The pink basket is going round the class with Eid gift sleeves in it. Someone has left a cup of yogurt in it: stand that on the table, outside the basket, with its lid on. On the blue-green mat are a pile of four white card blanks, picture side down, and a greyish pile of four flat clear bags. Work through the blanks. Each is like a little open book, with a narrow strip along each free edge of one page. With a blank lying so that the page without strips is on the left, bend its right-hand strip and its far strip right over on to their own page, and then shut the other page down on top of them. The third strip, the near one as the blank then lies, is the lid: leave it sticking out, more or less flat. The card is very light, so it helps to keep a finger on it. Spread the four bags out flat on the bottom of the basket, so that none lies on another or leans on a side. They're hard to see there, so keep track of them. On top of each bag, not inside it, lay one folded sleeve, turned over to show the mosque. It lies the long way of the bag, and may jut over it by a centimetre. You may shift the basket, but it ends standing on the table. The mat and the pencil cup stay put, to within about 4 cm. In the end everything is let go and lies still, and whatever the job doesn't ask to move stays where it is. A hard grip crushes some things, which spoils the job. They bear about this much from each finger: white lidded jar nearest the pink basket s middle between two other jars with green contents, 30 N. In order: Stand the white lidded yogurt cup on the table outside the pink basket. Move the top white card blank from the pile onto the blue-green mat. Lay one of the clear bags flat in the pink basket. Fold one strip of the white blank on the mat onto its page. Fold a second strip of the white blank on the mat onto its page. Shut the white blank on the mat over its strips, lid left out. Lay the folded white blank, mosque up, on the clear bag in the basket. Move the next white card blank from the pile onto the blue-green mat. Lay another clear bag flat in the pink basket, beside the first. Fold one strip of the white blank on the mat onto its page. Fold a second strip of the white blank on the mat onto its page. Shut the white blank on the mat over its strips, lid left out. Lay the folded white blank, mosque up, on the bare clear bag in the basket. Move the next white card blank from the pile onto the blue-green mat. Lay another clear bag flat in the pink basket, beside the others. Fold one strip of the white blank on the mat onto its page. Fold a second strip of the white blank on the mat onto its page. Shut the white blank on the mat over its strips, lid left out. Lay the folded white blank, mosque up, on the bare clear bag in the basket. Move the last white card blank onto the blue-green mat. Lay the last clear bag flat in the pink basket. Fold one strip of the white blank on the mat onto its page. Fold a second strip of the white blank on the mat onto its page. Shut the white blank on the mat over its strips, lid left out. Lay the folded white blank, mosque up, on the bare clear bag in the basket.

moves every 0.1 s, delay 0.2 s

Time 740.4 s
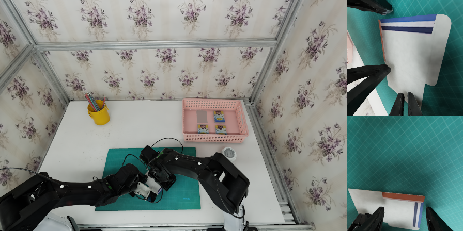C550 R483720338492599508577512437055 L466721344543573553454568443004

R502504498 L498504498
R502504498 L498504498
R502504498 L498504498
R502504498 L498503498
R502504499 L498503498
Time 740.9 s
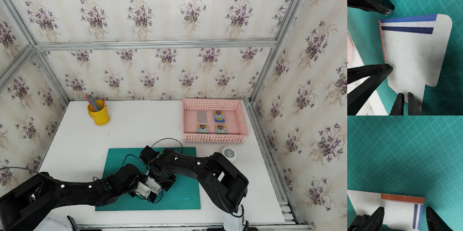C550 R483720338492599508577511437055 L466721344544573553454569443004

R498503501 L498503498
R495503504 L498503498
R491502507 L498503498
R488501510 L498503498
R488496510 L498503498
R487490511502500503500 L498503499
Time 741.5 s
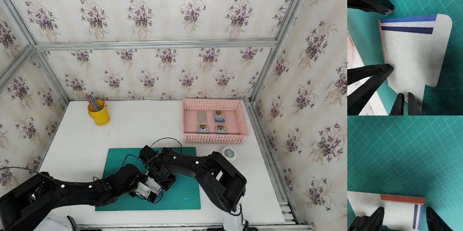C550 R483720338494600506577508437055 L466721344544573553454569443004

R486485511503500504500 L498503499
R486480512503500505500 L498503499
R483473514503500504500 L498503499
R479466517503500505500 L498503498
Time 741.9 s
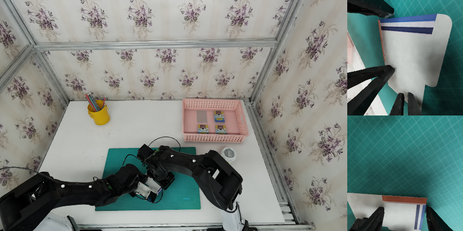C550 R482720338497600504577505437055 L466721344544573553454569443004

R474464521504500505500 L498502498
R469465525505500507500 L498502498
R469475524506500508500 L499502498
R471484522506501508500 L499503498
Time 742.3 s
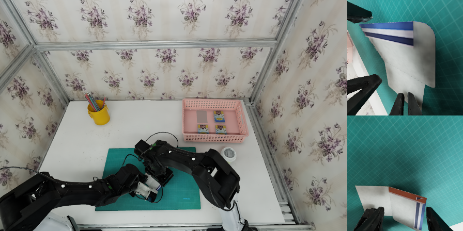C550 R481714340500600502578501437055 L466721344543573554454569443004

R474492520506501508500 L499502497
R484495513503501505500 L499502497
R491496507502501503500 L499502497
R493496506502501503500 L500502498
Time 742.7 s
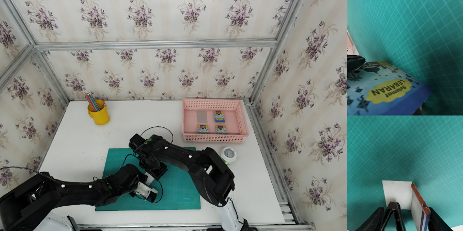C550 R474712345495600506577508437055 L466721344543573554454569443004

R494495505502501503500 L500501498
R495495504 L500501498
R497495502 L500501498
R498495502 L500501498
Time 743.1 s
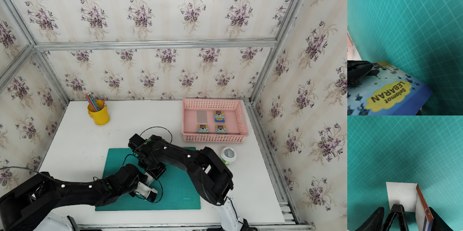C550 R473713346493600507577510437055 L466721344543573554454569443004

R499495501 L500501498
R499495501
R499496501
R499496501
R499496501
R499496501
R499496501
R499496500
R500497500
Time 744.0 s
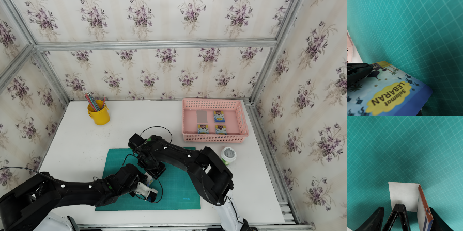C550 R472713347493599508577511437055 L466721344543573554454569443004

hold
hold
hold
hold
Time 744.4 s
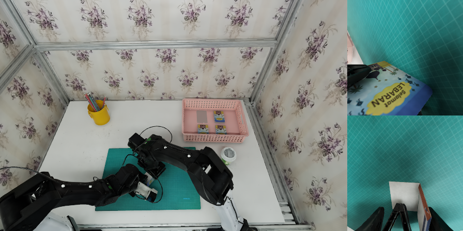C550 R472712347493599507577510437055 L466721344543573554454569443004

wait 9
R498499500 L500493499
R498500501500499500500 L500484499
R497500502 L499476499
R498502501 L499469503
R498504501499498499500 L488467511501496498510
R499507501 L478466521502492496510
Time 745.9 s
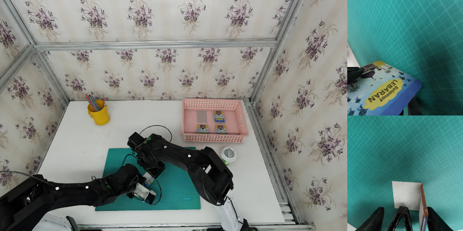C550 R471711347492599508577512437055 L464721340541577548451563440004

R499508501 L473466526503489495506
R498511501498498498500 L471467526503490495513
R497513501498498498500 L471469525503491495513
R496515502498498498500 L469469526503491496507
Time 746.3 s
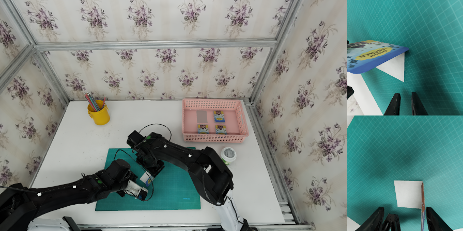C550 R470710348490599509576513437055 L453718341534582545455556431016

R497516501498498497500 L482469525506494496500
R496516502498498497500 L482469526506495496513
R495516503498498497500 L478469527506494496513
R494517503498498497500 L468468531506492496507
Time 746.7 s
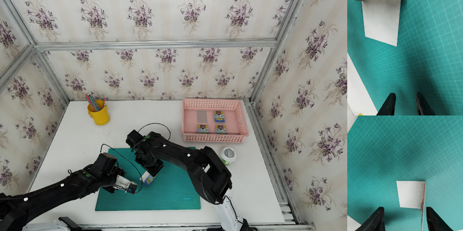C550 R469710349490599509576514437055 L441717343529586541463550422028

R497517501497498497500 L479469529508494497500
R498518501497498497500 L479469528508496498513
R498519500497498497500 L475470528507495499513
R497520501498498497500 L464469531506492499507
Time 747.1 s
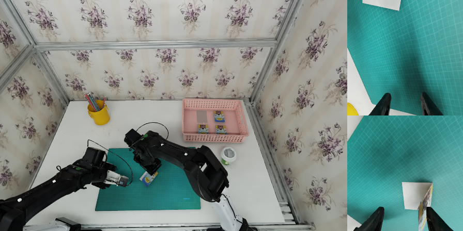C550 R467711351490599510576514437055 L430715345526589538471545415041

R498519500498498497500 L473472529507495500500
R498520501498498497500 L473476527506496500512
R497520501498498498500 L470478526505496501512
R496521502498498498500 L460476529504493502507
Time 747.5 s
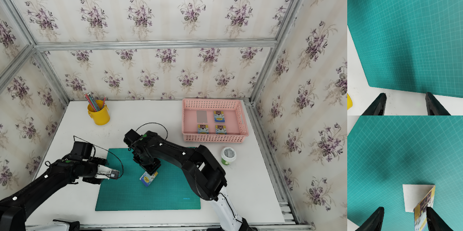C550 R466712352490599509576513437055 L420712348523590537480541411053

R497520501498498498500 L469476528506495502500
R497520502499498498500 L469477528506496503513
R497519502 L465478526505495503513
R497519502 L458478528504493503507
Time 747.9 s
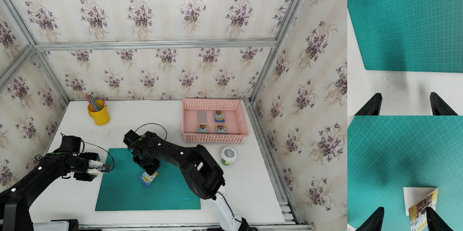C550 R466714352491599508577512437055 L410710351521592533487536408065

R497519501499498498500 L465479527505495504500
R498518501499498498500 L470480525505497504513
R498517500499498498500 L473482522505498504513
R498517500 L472482523506497505507
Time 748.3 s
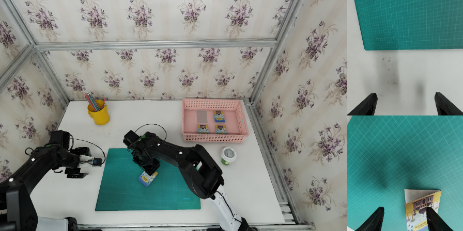C550 R465716352491599508577512437055 L400708354518594530495531405077

R498517500 L474482522506497505500
R499517500499498498500 L478483522507498505500
R499517500499498498500 L479483522507498505500
R499517499499498498500 L480484521507499505500
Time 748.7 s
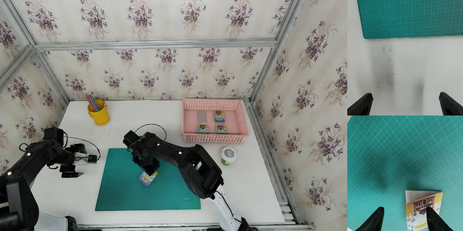C550 R465716353491599508576512437055 L394707355518595527499528404087

R500517499499498498500 L481484521507499506500
R500517499499498498500 L480484521508499506500
R501516498498498498500 L480484521508498506500
R501511498 L482485520508499506500
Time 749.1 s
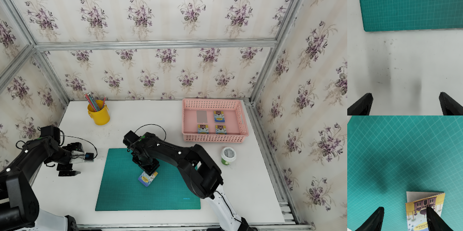C550 R465717353491599509577513437055 L391707356517595525501526403087

R502506498 L485485520508499506500
R502504498 L487486520508500506500
R502504498 L487486520509500506500
R502504498 L487486520509500506500
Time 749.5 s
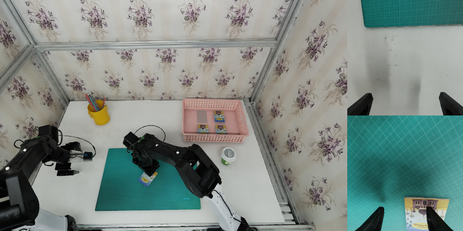C550 R464719353491599508578512438055 L390707356517595525502525403087

R502504498 L487485520509500506500
R502504498 L488487518508500506500
R502504498 L490491513506500505500
R502504498 L494496507503500504500
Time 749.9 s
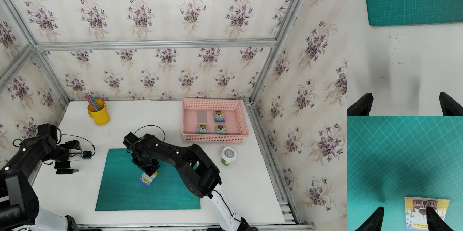C550 R464720353491599508578512438055 L389705359516595528501528404087

R502503498 L496498503
R502503498 L498498501
R502503498
R502503498
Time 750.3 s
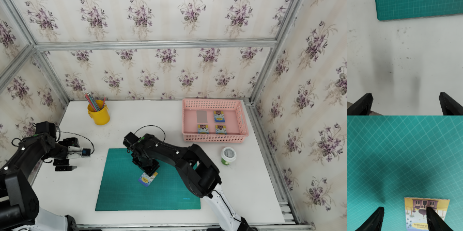C550 R464720353491599508578512438055 L387703361513594531500532405087

R502503498
R502503498
R502491498
R502479498
R502469498
R501459498
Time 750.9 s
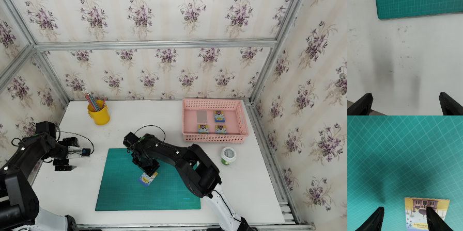C550 R464720353491599508578511438055 L386703361512594532500532405087

R500460499506500497500
R501465497510499494500
R505474494515500489507
R504476491519499486507
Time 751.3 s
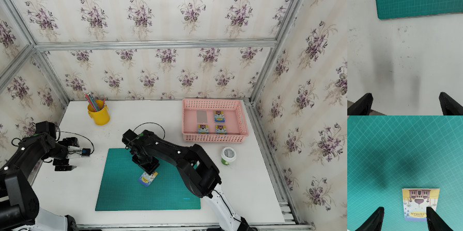C550 R466715352495600505578507438055 L386703361512594532500532405087

R505477493522500485508
R508478495524501484505
R512480498523502485507
R512482500522503486505
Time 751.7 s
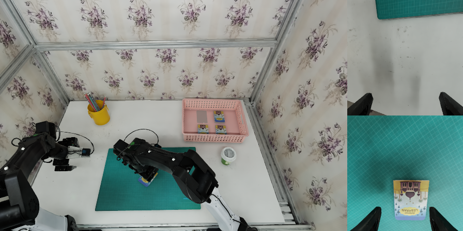C550 R466715346510598518582502443065 L386703361512594531500532405087

R511484502520503488500
R510484502518502489505
R509486501517502489500
R509487500516502489500
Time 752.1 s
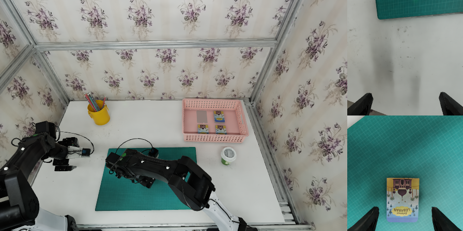C550 R468714344523592533583500444071 L386703361512594532500532405087

R508486500515501491500
R505484503512501494500
R504481505510501498500
R503482506508501499500
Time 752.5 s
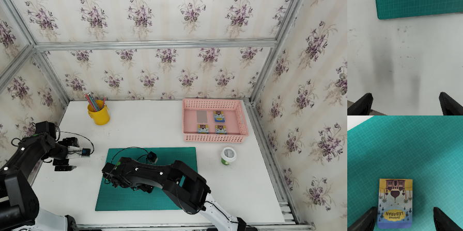C550 R470715342532585541583496444074 L386703361512594532500532405087

R502482506506501500500
R501483505506501500500
R501483504506501500500
R500484504505501501500
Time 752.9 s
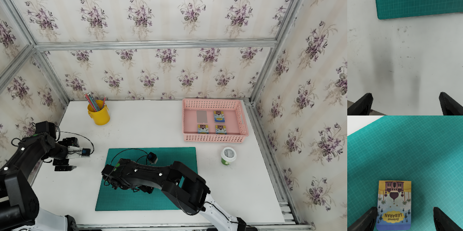C550 R471715342534583544582496443074 L386703361512594532500532405087

R497485503504500502500
R495487502502500503500
R495489501502500503500
R497492500
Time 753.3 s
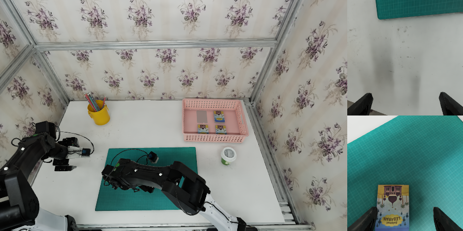C550 R472713343536581546582497442074 L386703361512594532500532405087

R499494500
R499495500
R499497500
hold
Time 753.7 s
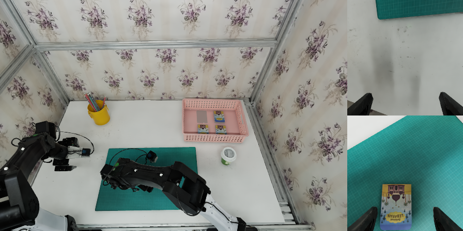C550 R471712343535581547582499442074 L386703361512594532500532405087

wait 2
R497508501
R494514502
R494515502
R492520502
R493524502
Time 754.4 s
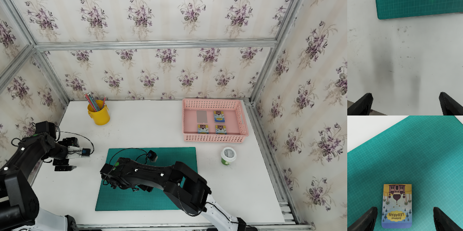C550 R470711343534581548582500442074 L386703361512594532500532405087

R492527502
R493528502
R493527502
R494526501
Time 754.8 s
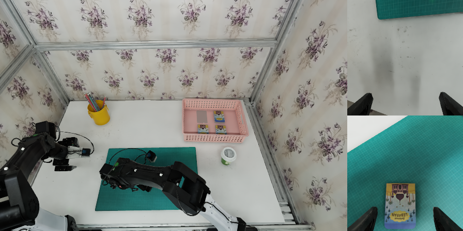C550 R469712344533581548582501442074 L386703361512594532500532405087

R494523501
R495523501
R495523501
R496522501
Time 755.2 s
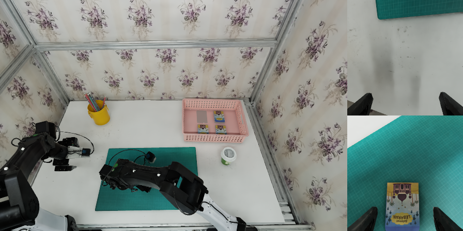C550 R468715344533581548582501442074 L386703361512594532500532405087

R497521500
R498519500
R498519500
R498519500
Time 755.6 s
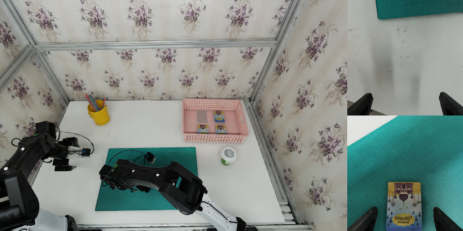C550 R467716344533581548582501442074 L386703361512594532500532405087

R498519500
R499516500
R499510500
R499502500
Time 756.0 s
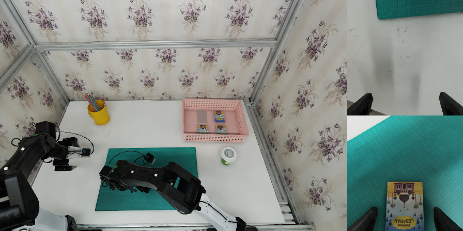C550 R467719345534581548582500442074 L386703361512594532500532405087

hold
hold
hold
hold
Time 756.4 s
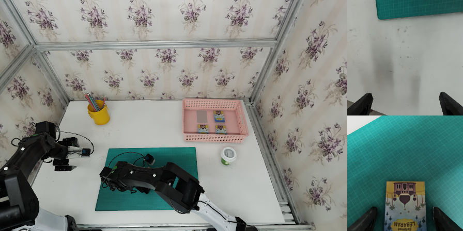C550 R467721345534581548582500442074 L386703361512594532500532405087

R500500499499499500495
R500500499499499500495
R500500499499499500494
R501500499499499500494
R501500499499499500494
R501500499499500500494
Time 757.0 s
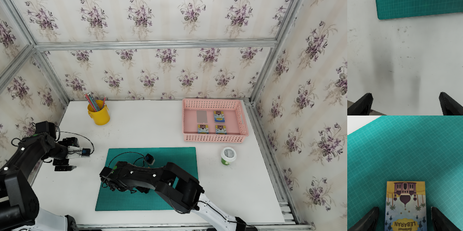C550 R467721345534581548582500442068 L386703361512594532500532405087

R501500499499500500494
R502500499499500500494
R502500499499500500494
R502500499499500499494
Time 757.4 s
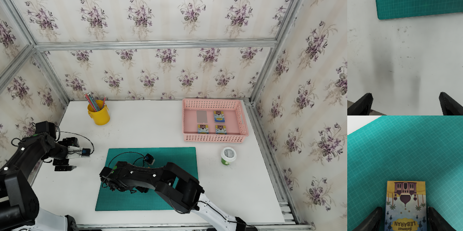C550 R466721345533581548582500443059 L386703361512594532500532405087

R502500499499500499494
R502500499499500499494
R502500499499500499495
R502500499499500499507
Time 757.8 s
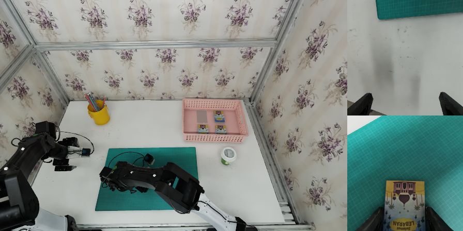C550 R466721345533581548582500443056 L386703361512594532500532405087

R502500499
R502500499
R514487512500498499500
R525475526500495500500
